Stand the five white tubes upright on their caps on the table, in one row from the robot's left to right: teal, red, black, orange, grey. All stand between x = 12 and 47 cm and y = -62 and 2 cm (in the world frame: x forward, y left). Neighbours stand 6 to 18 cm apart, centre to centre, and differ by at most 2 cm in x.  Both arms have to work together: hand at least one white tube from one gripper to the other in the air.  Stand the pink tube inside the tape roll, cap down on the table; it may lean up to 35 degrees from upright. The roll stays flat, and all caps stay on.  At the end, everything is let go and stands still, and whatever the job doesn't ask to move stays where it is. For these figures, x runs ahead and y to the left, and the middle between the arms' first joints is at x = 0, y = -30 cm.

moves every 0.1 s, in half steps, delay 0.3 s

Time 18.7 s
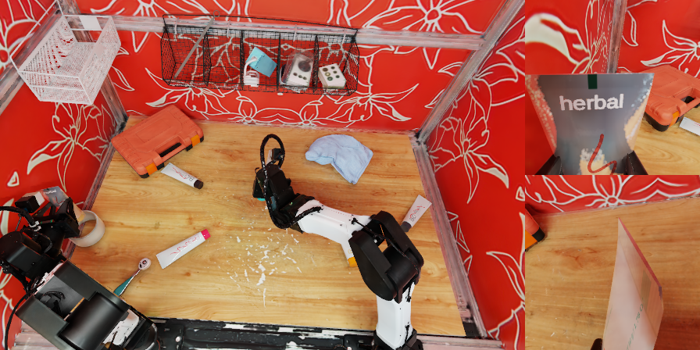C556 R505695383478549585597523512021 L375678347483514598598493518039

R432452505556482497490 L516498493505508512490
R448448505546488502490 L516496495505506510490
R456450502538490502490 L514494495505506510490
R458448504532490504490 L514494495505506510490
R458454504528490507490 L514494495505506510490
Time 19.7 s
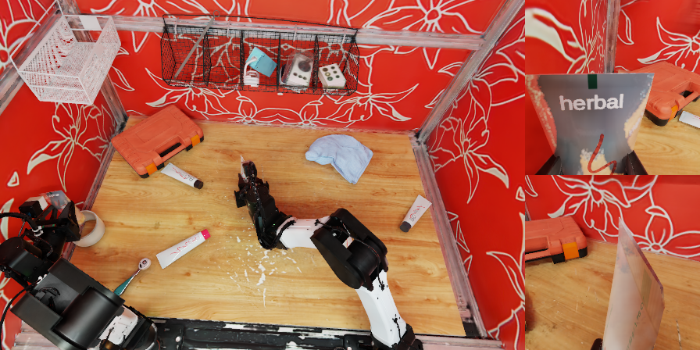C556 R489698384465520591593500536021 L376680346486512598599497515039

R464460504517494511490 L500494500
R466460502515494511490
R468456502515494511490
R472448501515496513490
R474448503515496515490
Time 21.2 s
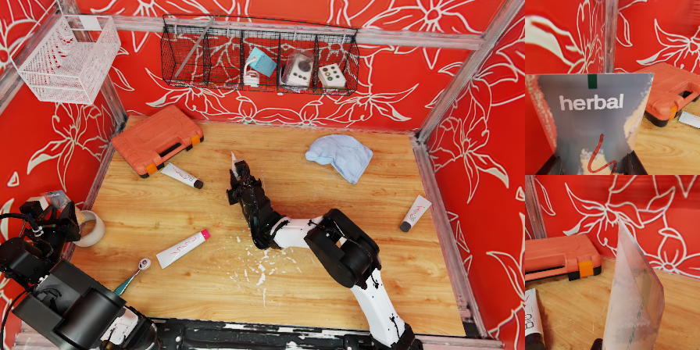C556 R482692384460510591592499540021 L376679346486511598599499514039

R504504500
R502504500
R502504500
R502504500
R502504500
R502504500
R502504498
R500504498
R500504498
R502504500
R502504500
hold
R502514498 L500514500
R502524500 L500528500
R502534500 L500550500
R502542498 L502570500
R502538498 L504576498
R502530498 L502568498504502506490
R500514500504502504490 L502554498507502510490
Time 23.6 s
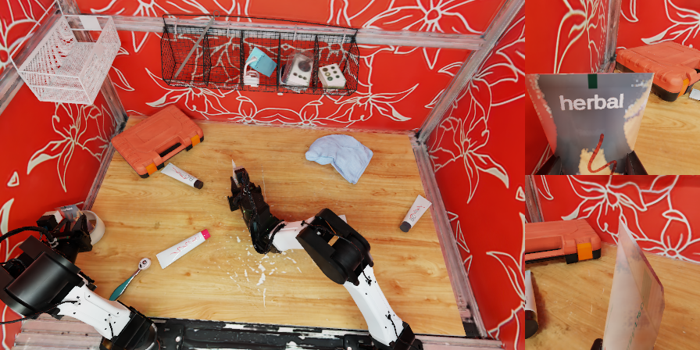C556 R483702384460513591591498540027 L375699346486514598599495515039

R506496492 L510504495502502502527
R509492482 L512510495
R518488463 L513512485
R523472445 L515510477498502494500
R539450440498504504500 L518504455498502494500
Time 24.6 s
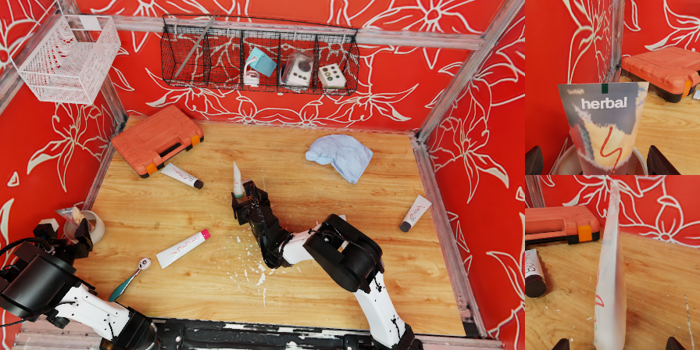C556 R490703372460518590591499540066 L374695339482509598598502518071

R592504493468518500500 L559536479485518489500
R596504491468518500500 L561534481485518489500
R594500491468516502500 L565534483486518491494
R592502491466516502500 L567540487483518489494
R596508489462516502500 L569544486483518487500
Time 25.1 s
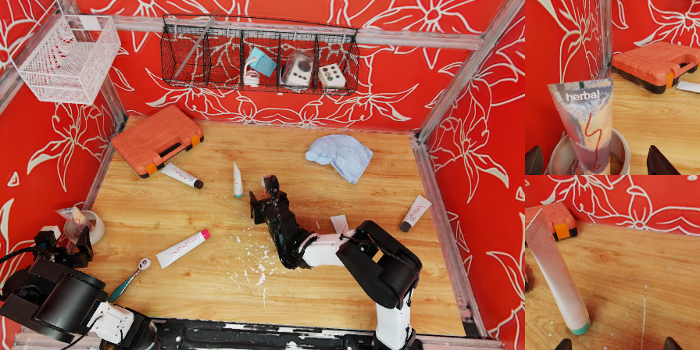C556 R505698369469529590595506531063 L380692333488511599599508512071

R569510488470510502500 L556542491487516487500
R569514484470510500500 L560542493487516485500
R573518482468510500500 L564542495485518487500
R589516483466512500500 L570536496486522491500
R575508486474512501500 L560534497488518491500
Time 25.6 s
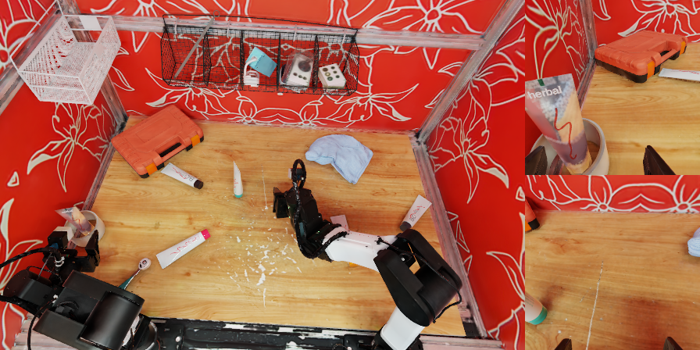C556 R522696370478543587597513519063 L387693332494518598599512504066

R573508484472512501500 L558536497485518489500
R573512482468510502500 L558532499486520491500
R585508484466512502500 L562526499484522493500
R570494490476512503500 L546522498486518495500
R564486491478512505500 L544520498484518495500
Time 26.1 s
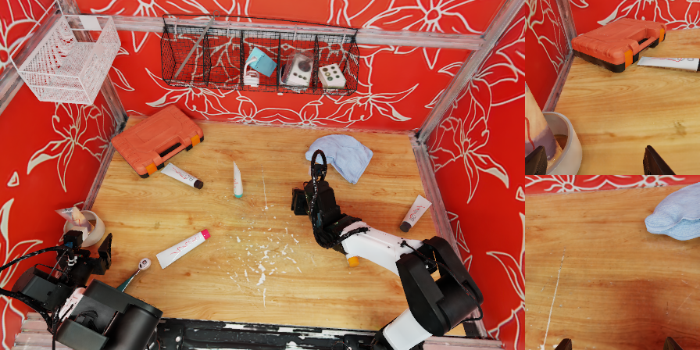C556 R537699370484557580599515508063 L396696332503524597599512494066

R568486491476512505500 L548524498482518495500
R580486492472514505500 L556524497482522497500
R568484493478512505500 L546522496484516497500
R564486489478510505500 L544522494484518497500
R565490485476510505500 L546520494482520497500
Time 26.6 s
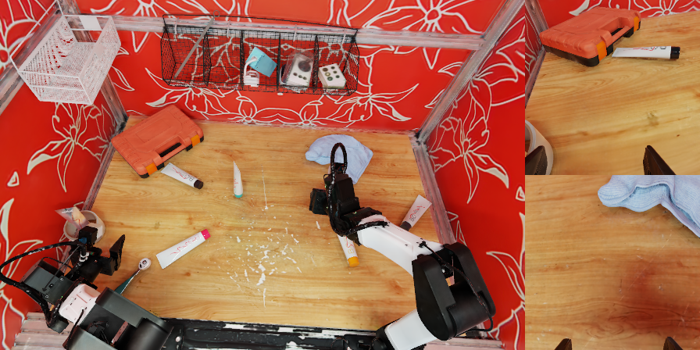C556 R552702369491571570599517496063 L405697333514531594597513481066

R575488486472512505500 L550518495480524497500
R564486489478510503500 L542516494484518497500
R561494485476508503500 L544518490482518497500
R565506479470508504500 L547520488480520497500
R577510480466510506500 L552516489478524499500
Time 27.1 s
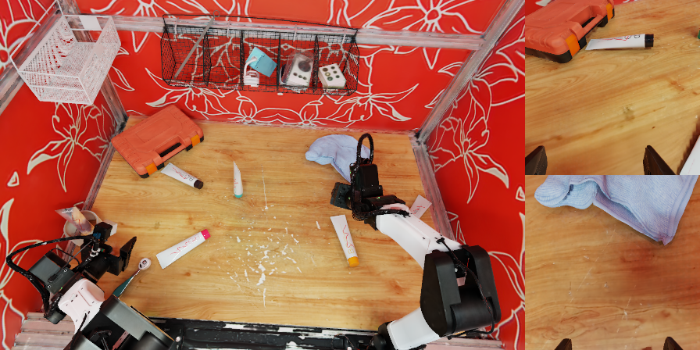C556 R569701370496579561597519482063 L412699333524540589594515468066

R563508483472508503500 L539514488482518497500
R559510479470508504500 L541516486482518497500
R561510475468508506500 L543516484480520497500
R575508478464510506500 L551514483478526497500
R559506477472508505500 L537512484482518497500
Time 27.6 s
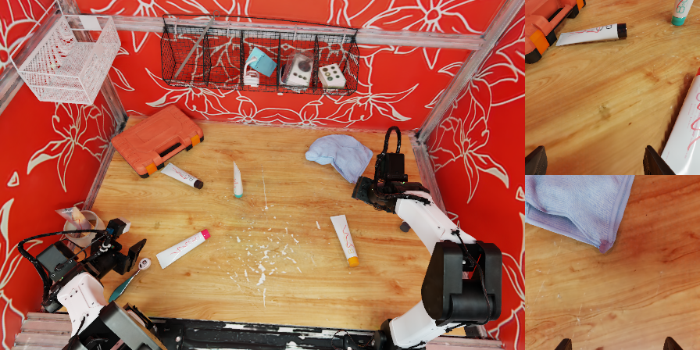C556 R584701370500586550593518469063 L419700333533548581588515455066

R557508471470508506500 L539516482480520495500
R556512467466510508500 L543520480478522495500
R565510473464512508500 L547516480476524497500
R581510470462516510500 L547514478476526499500
R580510464459518512500 L547514474474526499500
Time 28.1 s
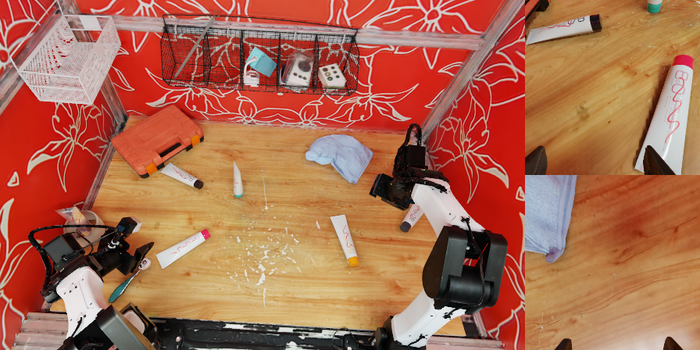C556 R597702369501593537590516459063 L425701331541556572581514443066

R562508463461514512500 L541514476476524497500
R556508459461514512500 L541514474474522497500
R546506456461512514500 L539514472474522497500
R542504458461512514500 L537512474476520497500
R526504459469508512500 L525512477482514495500
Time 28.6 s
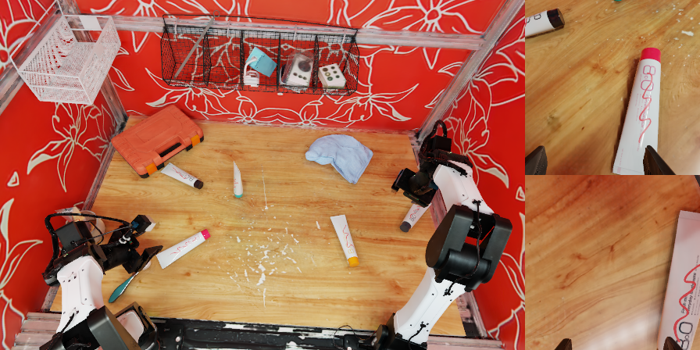C556 R615704370501598522582511444063 L432702330549564559570511430066

R516504457471506512500 L523512477482512495500
R510502457470506510500 L523510477482510495500
R516500467472506509500 L523508479484512495500
R516502465474506507500 L521506481484510495500
R514502461474506509500 L519508481484508495500
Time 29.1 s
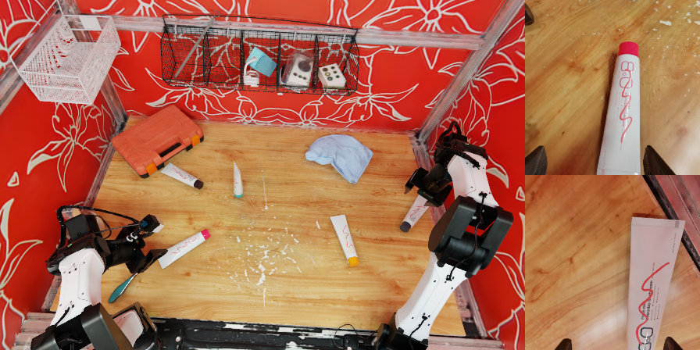C556 R624705368498600509577507437063 L436703328553569549563507422066

R506500462478506507500 L517506481486508495500
R504498466478506507500 L517506481486506493500
R506498466478506507500 L517506481486506493500
R510498469478506507500 L519506481486508493500
R506502468478506507500 L515506483488506493500
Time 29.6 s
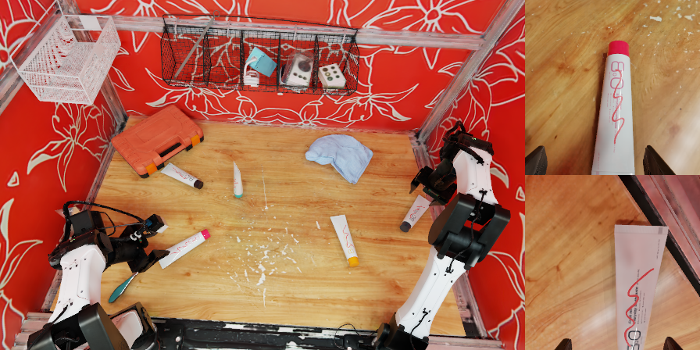C556 R628705368495600503575505434063 L437703328554572544559506419066

R500502464480504507500 L513506485488506493500
R494500464482502505500 L511506485488504493500
R492498466484502505500 L511504485490504493500
R494498470486502505500 L511504485492502494500
R495498472486502505500 L509502489494502496500
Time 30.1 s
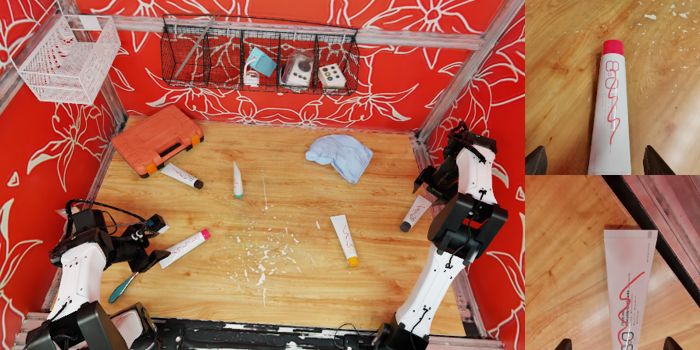C556 R630705368494600499573504432063 L438703327555573541557504418066

R497498476488502503500 L506500494
R497500480492502502500
R497502486494500502500
R498502492
R498502494
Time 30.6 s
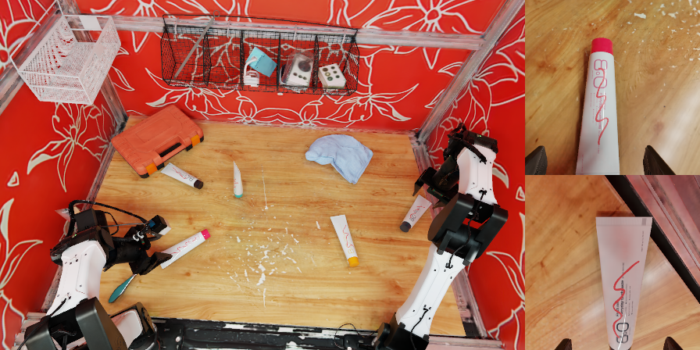C556 R630705365492600495573502432063 L440703325557573537555499417066

hold
hold
hold
R492518492494498506500 L499504524508494502500
R485532487489498515500 L496508548514488503500
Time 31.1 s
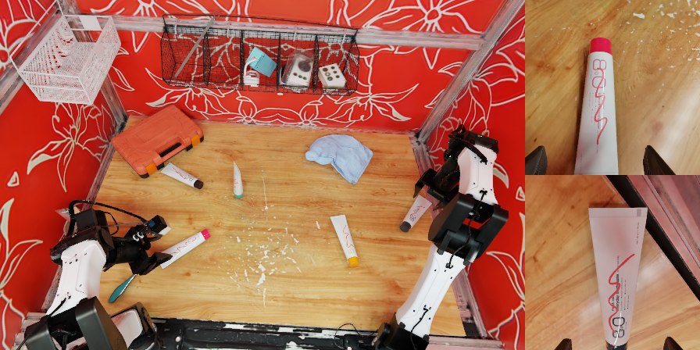C556 R630705364492599493573501431063 L440703325557573537555499417066

R494554498489498515500 L496512568520484505500
R505572512491500512500 L492516575520480505500
R507562516496500508500 L513534551512490501500
R503542514500500506500 L533550528504500500500
R501522512 L545556510498508500500
R499518512504498504500 L534560498494506500500
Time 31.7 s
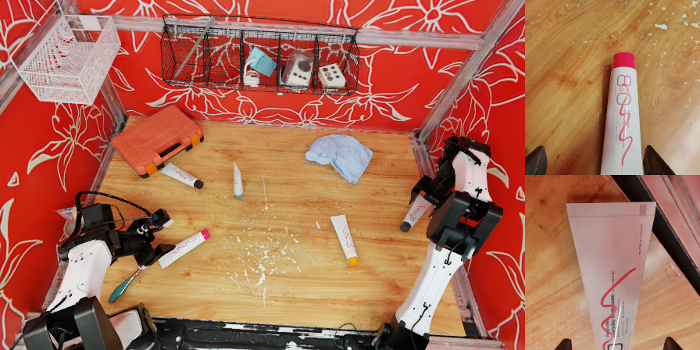C556 R629714362486598484572499431063 L441704333555571545558506419066

R498524508 L522560493494502500500
R496526506 L510552493
R496526506 L504544496
R496524506 L498532502500496504500
R498518508 L496530502
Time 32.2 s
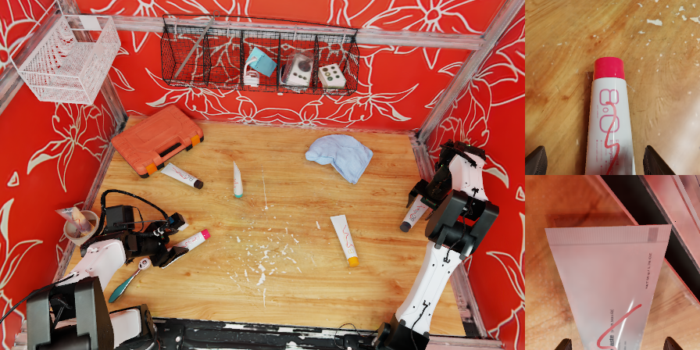C556 R630719363485597483572499431063 L448714333559571538553501415066

R496520508504498502500 L496530496
R494522506 L498530492498496502500
R496522504 L498528492
R496524504500498502500 L498526492496496502500
R496524504 L498522492
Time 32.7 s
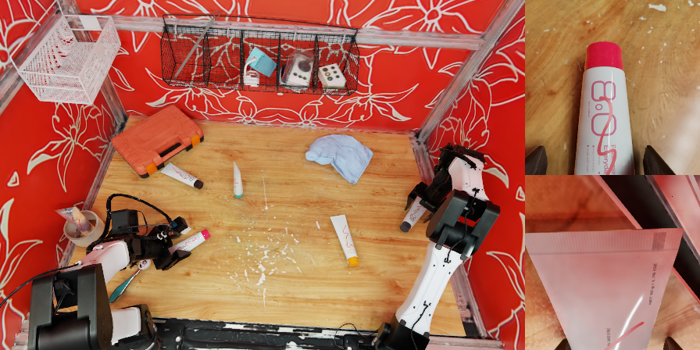C556 R630722362483597483572500430062 L449719333559572537553501415066

R496524504 L497522488496496502500
R496524504500498502474 L497522486494496502474
R496524504500498502474 L497522486494496504474
R494524506500498502487 L495522486494496504486
R494522506 L495522484494496504500
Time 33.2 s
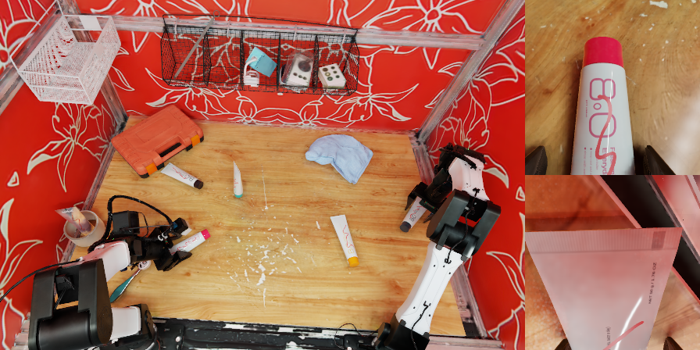C556 R630722362483597483572500430056 L449720333560571537553500415060

R494522506 L495522484494496504500
R496522506 L495522484492496504500
R494522504500498502470 L495522484492498506467
R494522504498498502470 L495524482490498507467
R494520504500498502474 L495522484492498506468
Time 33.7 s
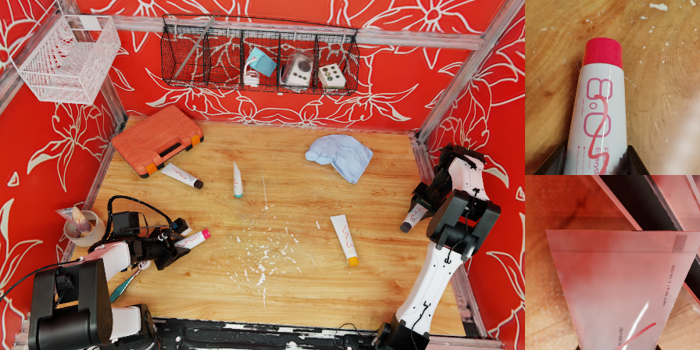C556 R630722362483597483572500430038 L450720333560570538553500415041

R498520504500498502475 L495520484492496506468
R498508504500498502475 L499508482492496506468
R496496502500498502475 L503496478492498506490
R489470491 L509494474492498506490
R487450481 L515494473494498502490
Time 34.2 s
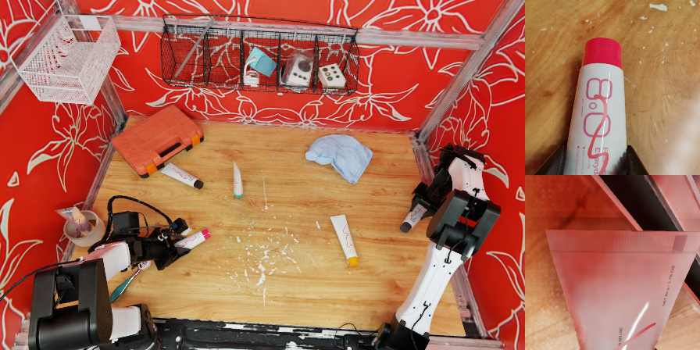C556 R630722362483597483572500430034 L450720333560570538553500415040

R485444479 L513498477
R481428475504496500490 L513500479496496498490
R479418481508496498490 L513498483
R481412487514496495490 L513496487
R488420497516496495490 L510496491
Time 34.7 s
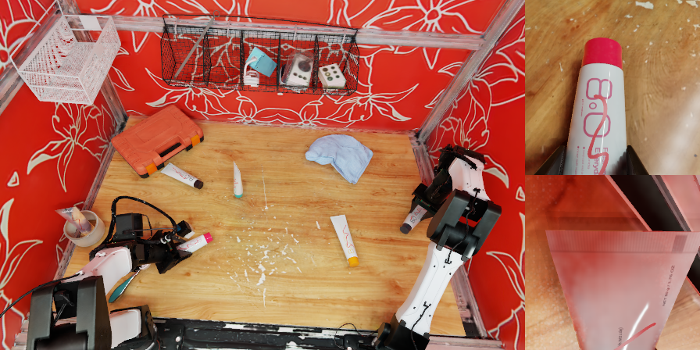C556 R629721360482597481572500430033 L451719330558573536553500415040

R486430501516496495490 L506496494
R486442505516496495490 L506494494
R484446505518494495490 L506492494
R485444511520494493490 L504490494
R487440515522494493490 L504490494
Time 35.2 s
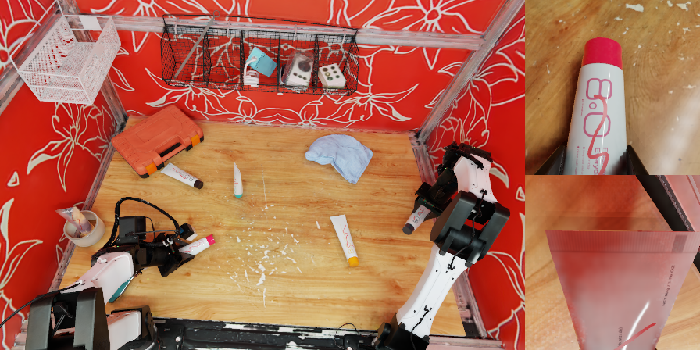C556 R627714356483597483572500430033 L453719328558573536553499415040

R487440517524494493490 L504490496
R489446515520496495490 L504492498
R491452514516496495490 L502494500
R493458516516496497490 L500494502
R493460516514496497490 L500494504
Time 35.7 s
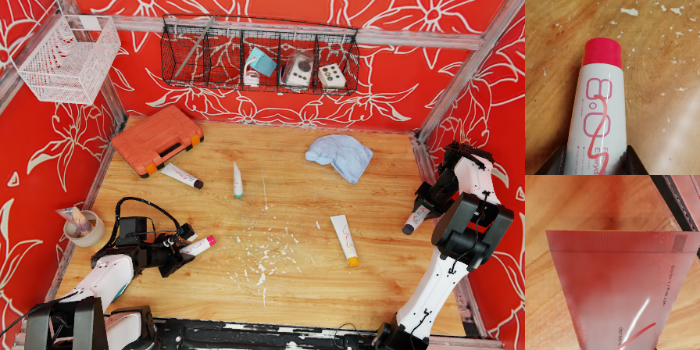C556 R625711355485598487573502431033 L454718327558573535553498415040

R493460514514496497490 L500492504
R493460514514496497490 L500494504
R493462512512496497490 L500496502
R495472510510498497490
R498486506
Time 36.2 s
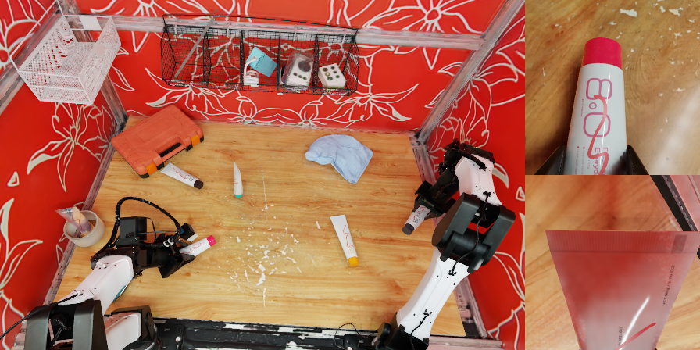C556 R625709356486598488573503432033 L454717327558573536554498416040

R500498504
R502502502
R502502502
R502502502
R502502502
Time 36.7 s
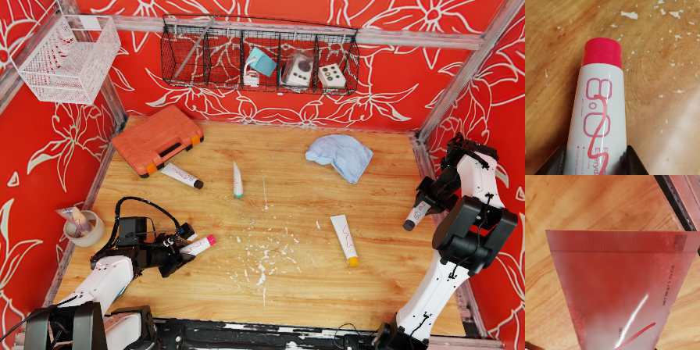C556 R624704357487599493574505433033 L454717327558573536554499416040

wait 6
R502504500
R500504500
R500504500
R500504498
R500504498
R500504498
R492490502508498498490 L506482496
R484476505518496495490 L512466491
R474464507528494491490 L520456495500504508490
R469446514535492488490 L522454503499508514490
R469438528543490486490 L523456517499512524490
R472442535545490486490 L521460525502514530490
R472454537545490486490 L522466531504518538490
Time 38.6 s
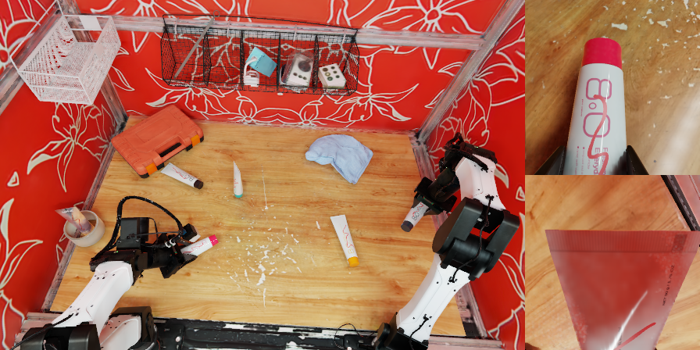C556 R622703357489599499575507434033 L457713326558573537551503414040

R472458537545490486490 L520472535504518542490
R474458541547490486490 L518476541506520546490
R476452545551490485490 L518476545508520548490
R476450549553490483490 L519476549511522550490
R475450549553490483490 L521476549513524551490
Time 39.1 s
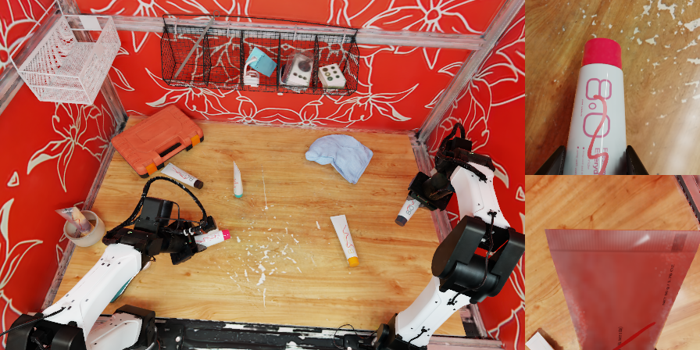C556 R615695360497598521580515442033 L465705330549581531535515408040

R475450553555490483490 L521478551515524551490
R477450553555490483490 L521480553515526551490
R479450553557492481490 L521482553515526551490
R479448553559492481490 L521482555517526553490
R477446553561492479490 L521482553517526553490
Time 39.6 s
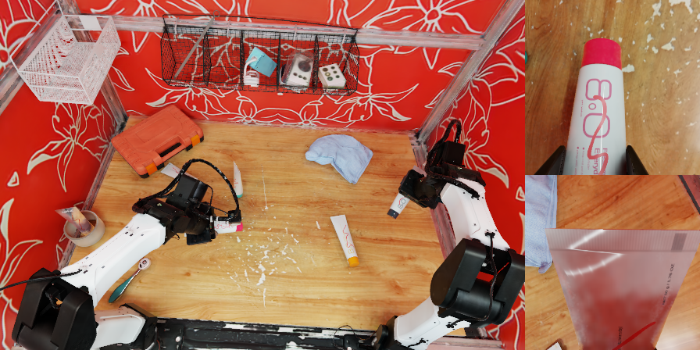C556 R609690365502590544585522453033 L473700339531590531512529405040

R479442553563492479490 L521482555517526553490
R481440551565492477490 L521484555517526553490
R482438549567492477490 L521484555517526553490
R480438547567492475490 L521486551517526553490
R480434545569492474490 L521486553517526555490
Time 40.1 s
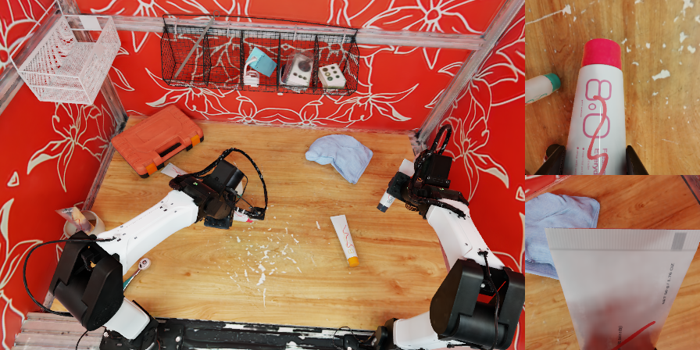C556 R602688370504575566590525465033 L482697349512592537484538409040

R478434541571492474490 L521488553517526555490
R478432537571494474490 L521488553517526555490
R478430533571494474490 L519488551517528557490
R478428531571494474490 L517488551517528557490
R477436525565494475490 L517488551517528557490
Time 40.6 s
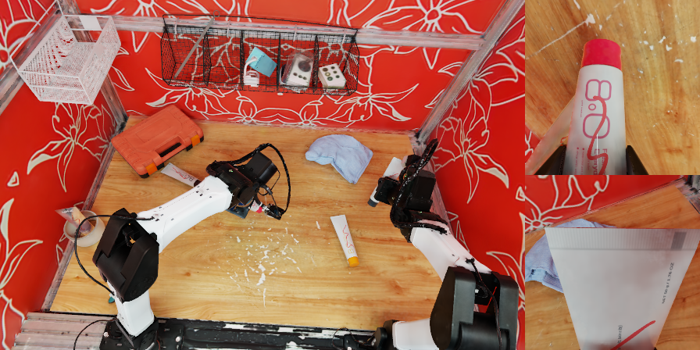C556 R595689374505555583595523479033 L491694359495589546457539419040

R477450519559496475490 L517490549515526559490
R477456513551496477490 L517492549515526559490
R476460509547496478490 L516494547515528561490
R480466505541498480490 L512496541513526559490
R482472501535498480490 L508494540511524556490
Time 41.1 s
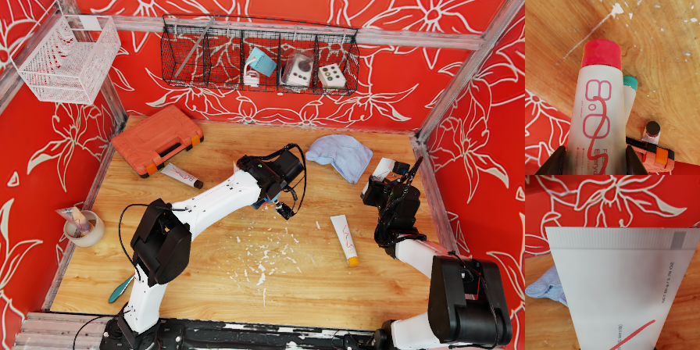C556 R589689377504531595598515491033 L500693369481580557433532433040

R490472499527500485490 L502494530508516546490
R494474498523502487490 L497494524506512540490
R496476498520502491490 L495498520504510536490
R496488496516502491490 L497500518504508534490
R496494494512502493490 L497504516502508532490
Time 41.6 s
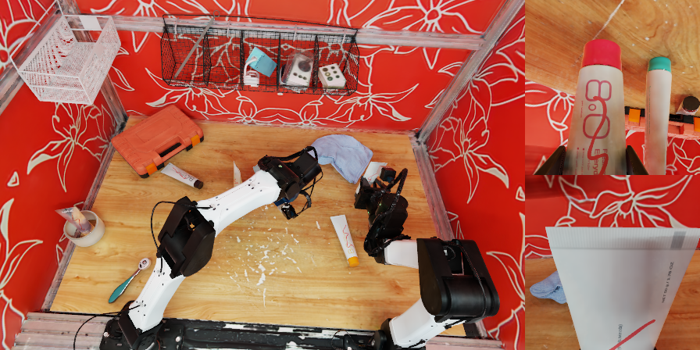C556 R584691378503520598600506496033 L505693375473570566417517447040

R498488494512502493490 L493504512501504526490
R498488494512502495490 L491504511501504524490
R500490494510502495490 L491504511501502522490
R498496494508502496490 L495506512501502522490
R500494494508502496490 L493508510501502520490
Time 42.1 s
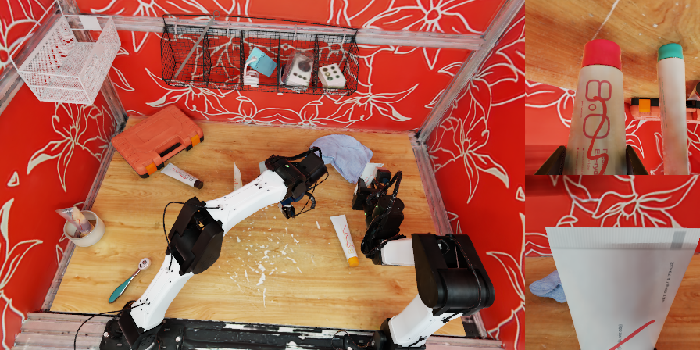C556 R583692378503518598600502497033 L507693378470567568413509452040

R502490494510502497490 L490508505501500520490
R502486494510502497490 L486504503501500518490
R502484494510502497490 L486504503501498516490
R504484496512502497490 L486504505503498514490
R504482496512502497490 L486504505503498514490
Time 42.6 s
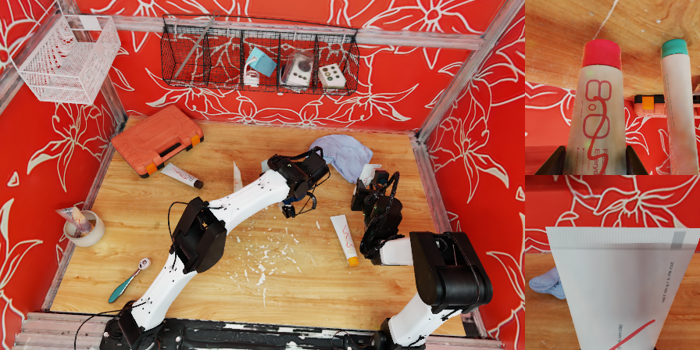C556 R582694378502520598600501497033 L508693379468566568411505454040

R502484496510502499490 L488504505503498512490
R502482498510502499490 L492502502500500508490
R500484500508502500490 L496498502
R500490500 L498496500
L500496500
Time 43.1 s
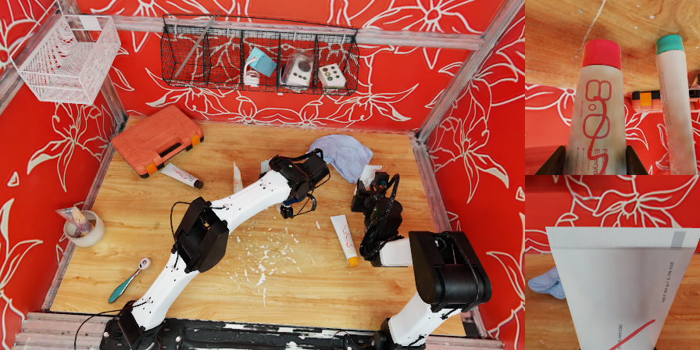C556 R582693377503517598600500497033 L507694379465564568411501454040

hold
R500504500
R500504500
R500504500
R500504500
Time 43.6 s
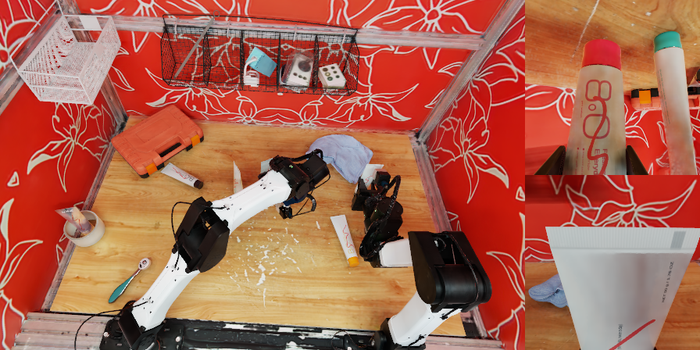C556 R582691377504514599600500496033 L507694379464563569411499454040

R500504500
R500504500
R500504500
R500504500
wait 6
R500510500 L500510500
R500520500 L502520498
R500530500 L502532498
R500530498 L502540498
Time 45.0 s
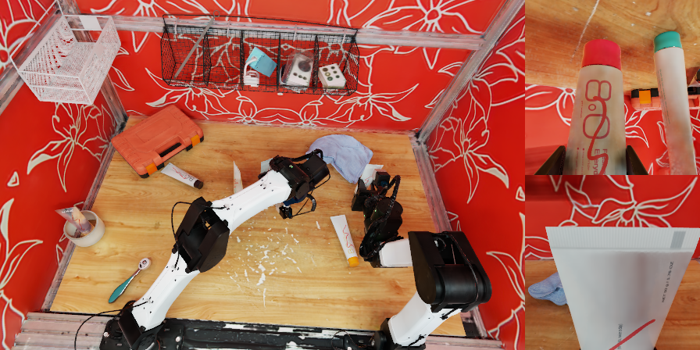C556 R582692377504515599600500496033 L507694379464563569411499454040

R500518498506498502490 L502536500
R500508500508498502490 L504532500
R500498500510498501490 L504524502
R500500500508500502490 L504516502
R500500498504500500534 L504510500502500498527
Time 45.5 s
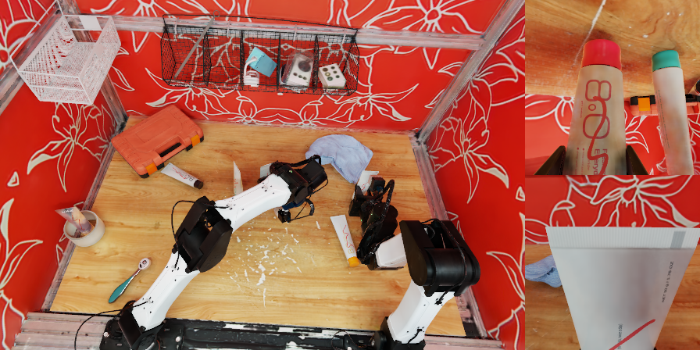C556 R583700377504519598600500496033 L506700379463563568411498454040

R502500498502500500534 L504508500502500498527
R500500496502500500526 L502506498500500500523
R500498496 L500506496
R499496486 L501496490
R499492478 L505488484
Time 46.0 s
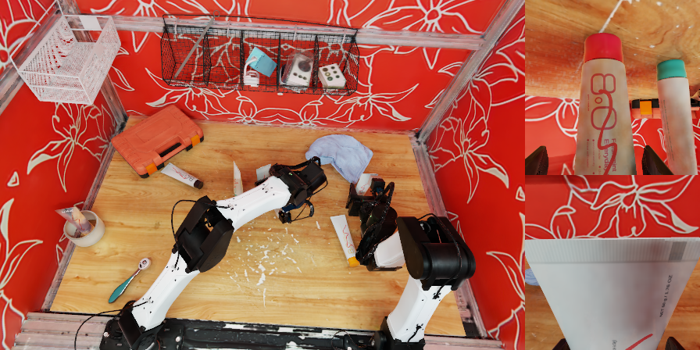C556 R583700377504515599600500496065 L507702379464563569411500454065

R498484458 L512470469
R497468442 L520452459
R495460440498498500500 L517432449500498494500
R493462446488498501500 L509426441498498492500
R494476468488498501500 L492446454496496494500
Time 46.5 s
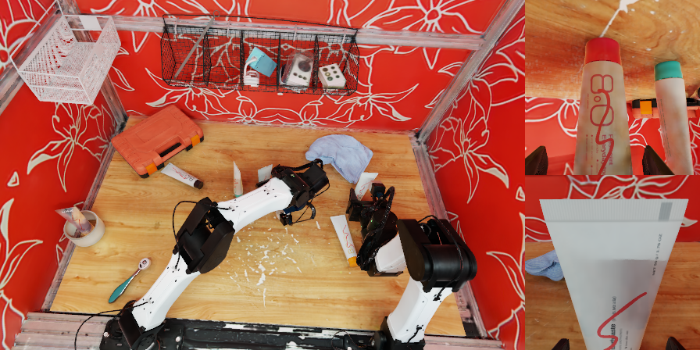C556 R583702372504518598600500496066 L508701377464563569411499455065

R494504468474496499500 L484432461493494490500
R494538464460496498500 L480420463491494484500
R492546458450496497500 L468414466485492481495
R490542458450494495500 L452410470481490479495
R488546461444492495500 L435422483477486477500
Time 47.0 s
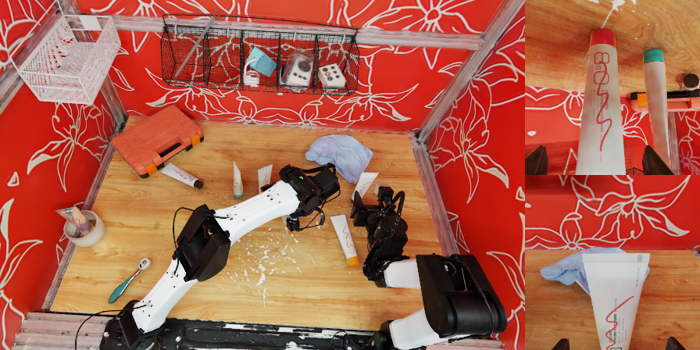C556 R582693364503519598600500497066 L511691368467565568411501455065

R488544465442492495500 L416438494475482477500
R488536471454494496500 L430464496477486485500
R486534469454492498500 L432474497477488485500
R486532465450492499500 L434478499477488483500
R486516471458492498500 L442480499479490483500
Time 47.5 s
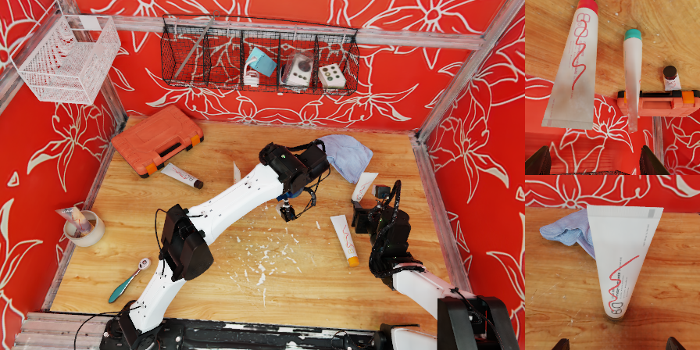C556 R581696359502544590600497499066 L502677367471575560414507449061

R484504471460492498500 L430478506479490481500
R482510465458492498500 L424482510479490481500
R484510465460494498500 L432486507479492481500
R484508465458494498500 L428500508479490481500
R484512463454494498500 L430512508477490481500
